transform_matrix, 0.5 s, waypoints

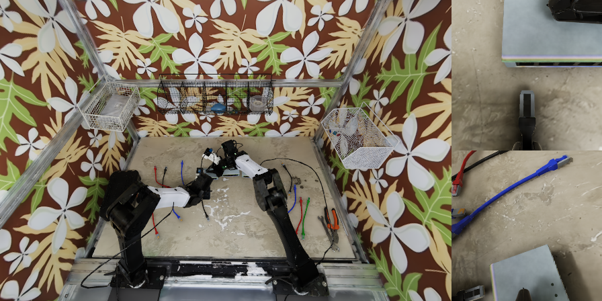R 481 81 44, 3 80 -60, 94 -23 -26, 0. L 383 106 18, 63 1 -78, 2 -100 0, 6. Camera -97 -48 886, 65 4 -76, 4 -100 -2
right matrix: 0.347 0.937 0.026 0.481 0.552 -0.227 0.802 0.081 0.758 -0.264 -0.596 0.044; gripper: 0.000
left matrix: 0.780 0.018 0.625 0.383 0.013 -1.000 0.013 0.106 0.625 -0.002 -0.780 0.018; gripper: 0.006

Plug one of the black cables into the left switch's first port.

right matrix: 0.347 0.938 0.026 0.481 0.552 -0.226 0.803 0.081 0.758 -0.264 -0.596 0.044
left matrix: 0.770 0.018 0.638 0.393 0.018 -1.000 0.006 0.104 0.638 0.006 -0.770 0.024; gripper: 0.000
